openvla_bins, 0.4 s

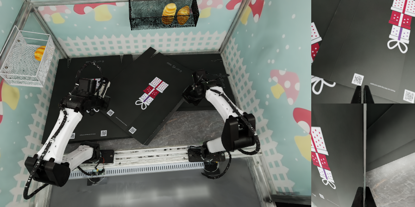R 167 -24 967, -36 20 91, 70 70 12, 2. L -253 -17 874, 21 -7 98, 93 33 -18, 0. Camera 965, 1 -46 -89

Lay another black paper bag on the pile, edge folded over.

144 134 125 116 149 144 0 164 126 133 132 136 140 1
